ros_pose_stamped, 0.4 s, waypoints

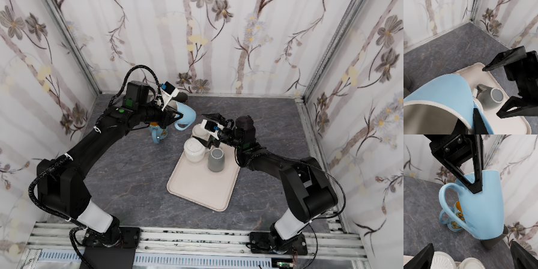R 365 -10 230, 44 89 -11, 82 -35 45, 86. L 383 70 274, 40 -75 -52, -77 -59 25, 7. Camera -142 -36 921, 56 2 -83, 4 -100 0
right_pose: {position: {x: 0.3649, y: -0.0104, z: 0.2304}, orientation: {x: -0.524, y: -0.530, z: -0.632, w: 0.212}}
right_gripper: {position: 0.0865}
left_pose: {position: {x: 0.3831, y: 0.0701, z: 0.2743}, orientation: {x: 0.807, y: -0.331, z: 0.377, w: 0.312}}
left_gripper: {position: 0.0074}

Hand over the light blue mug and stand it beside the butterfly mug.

right_pose: {position: {x: 0.3468, y: -0.0224, z: 0.1651}, orientation: {x: -0.779, y: -0.386, z: -0.435, w: 0.235}}
right_gripper: {position: 0.0874}
left_pose: {position: {x: 0.4382, y: 0.0829, z: 0.1953}, orientation: {x: 0.871, y: -0.420, z: 0.221, w: 0.124}}
left_gripper: {position: 0.0000}
